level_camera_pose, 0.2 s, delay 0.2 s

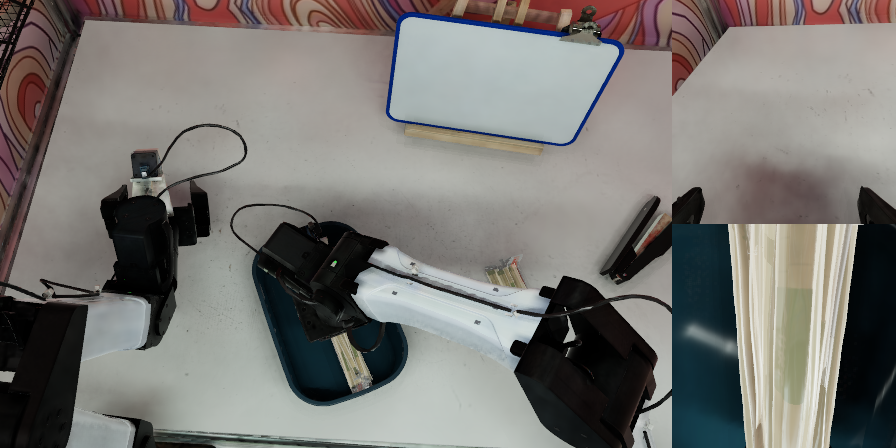R 7 817 231, -5 99 11, 93 0 36, 23. L -247 764 402, -18 42 89, 98 11 15, 91. Camera 838, 1 91 42, 100 -1 0
R502704308495599511593500536023 L438691350482542589598511515091

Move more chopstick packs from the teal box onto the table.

R502704307496600509593500536000
